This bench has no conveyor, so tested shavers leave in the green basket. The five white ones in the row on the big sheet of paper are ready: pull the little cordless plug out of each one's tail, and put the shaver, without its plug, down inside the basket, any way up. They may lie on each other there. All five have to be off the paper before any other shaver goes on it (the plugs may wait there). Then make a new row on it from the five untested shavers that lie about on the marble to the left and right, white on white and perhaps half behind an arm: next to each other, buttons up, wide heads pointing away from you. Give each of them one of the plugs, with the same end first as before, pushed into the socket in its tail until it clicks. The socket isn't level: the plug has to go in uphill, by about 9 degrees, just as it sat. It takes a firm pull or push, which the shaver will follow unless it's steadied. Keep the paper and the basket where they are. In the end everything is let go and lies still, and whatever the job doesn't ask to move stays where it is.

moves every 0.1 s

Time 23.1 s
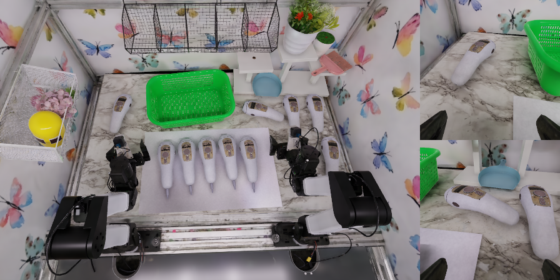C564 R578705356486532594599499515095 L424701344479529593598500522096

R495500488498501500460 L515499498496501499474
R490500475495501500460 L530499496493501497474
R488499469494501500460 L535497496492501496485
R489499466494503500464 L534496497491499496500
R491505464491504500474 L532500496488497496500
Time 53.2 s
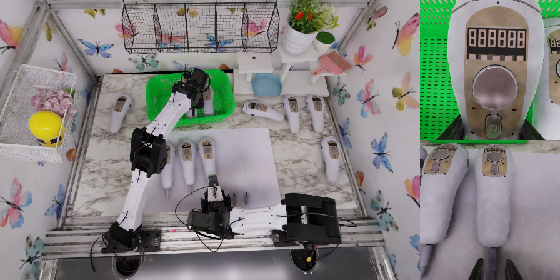C564 R506714305489558581599499514020 L482707396490587548599503516052

R502501499 L502501514506502498490
L502499514506502498490
L502500514507502498490
L502498512507501497490
L502496511507501497490
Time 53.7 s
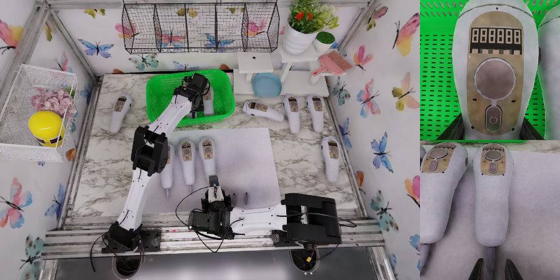C564 R507714305489558581599498514020 L481715398489587548599504516053

L502491509506501498490
L502486507505501498518
L501484507505501498518
L501484507505501498517
L501485507505501498500
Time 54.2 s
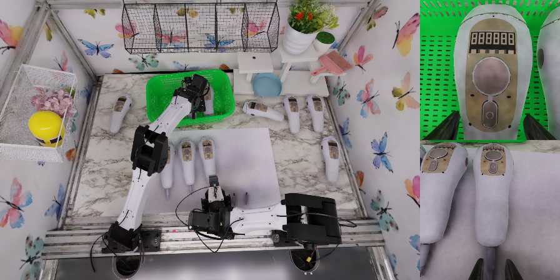C564 R507714305489558581599498514020 L481716398490587549599503516069

L502485505504501498500
L501485503503501499500
L501474502504501499500
L501464502505501499500
L501451500506500499500
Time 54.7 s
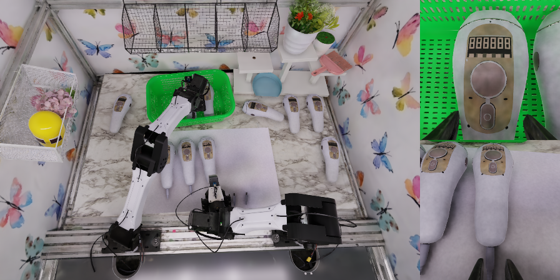C564 R507714305489558581599498514020 L481715399490586550599502515069

L501441498506500499500
L504439487505500499500
L505443476503500500500
L508454462500500500500
L510467454497499500500
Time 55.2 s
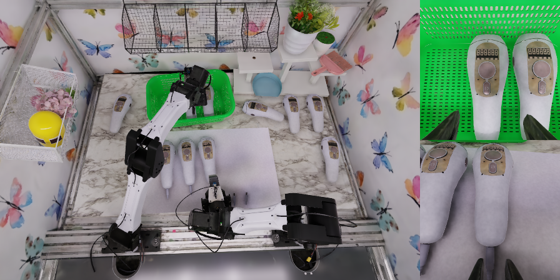C564 R507714305489558581599498514020 L484697394492583555599501513069

L510477452494498500500
L505485466495498500500
L504488466495497500500
L503490460494497500500
L506487453493497500500
